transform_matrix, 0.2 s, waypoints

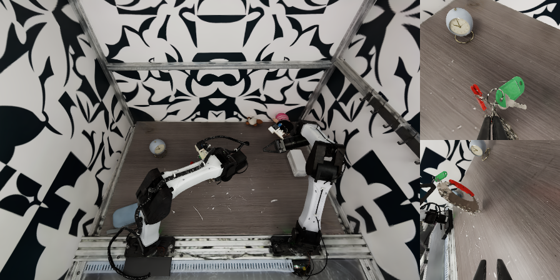R 408 -230 151, -1 92 -39, 56 -32 -76, 12. L 304 88 199, 63 46 -63, 59 -81 0, 1. Camera -116 62 885, 62 -1 -78, -1 -100 1
right matrix: 0.827 0.563 -0.013 0.408 0.232 -0.320 0.919 -0.230 0.513 -0.762 -0.395 0.151; gripper: 0.012
left matrix: 0.512 0.585 0.629 0.304 0.368 -0.811 0.455 0.088 0.776 -0.002 -0.631 0.199; gripper: 0.001

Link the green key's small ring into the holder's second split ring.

right matrix: 0.827 0.562 -0.014 0.408 0.233 -0.320 0.918 -0.230 0.512 -0.763 -0.396 0.151
left matrix: 0.484 0.585 0.650 0.308 0.349 -0.811 0.470 0.090 0.802 -0.001 -0.597 0.205; gripper: 0.000
